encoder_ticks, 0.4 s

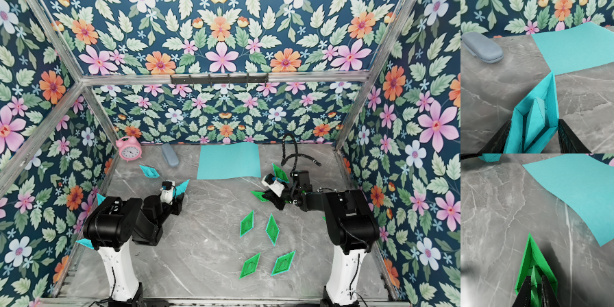R joints 7 116 57 9 -44 -39, 421 -135 43, 37 75 -55, 89 -45 -2, 10. L joints -4 116 29 66 11 3, 427 242 41, 90 -25 -36, -27 -96 1, 49. Camera -85 -24 910, 65 4 -76, 2 -100 -3
2133,3364,2697,2151,1546,1607,10,1999,3373,2378,2803,2174,2084,49

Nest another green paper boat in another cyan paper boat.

2125,3301,2773,2021,1541,1598,9,1924,3357,2447,2714,2264,2122,47
